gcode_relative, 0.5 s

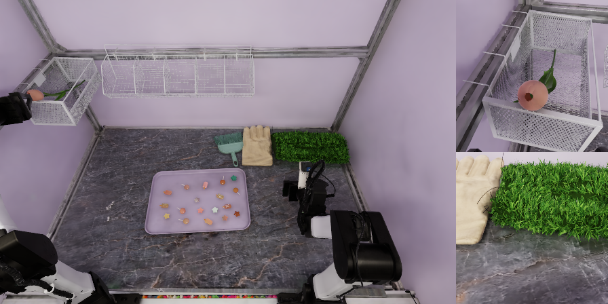R 394 -318 89, 92 0 -39, 1 -100 3, 91. L 402 503 451, 92 18 -33, 20 -98 1, 66. Camera -114 -61 857, 64 0 -77, 0 -100 -1

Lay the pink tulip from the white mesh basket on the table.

T2 G91 G1 X54.9 Y12.3 Z-23.9 A0.8 B5.0 C3.4 S64.9
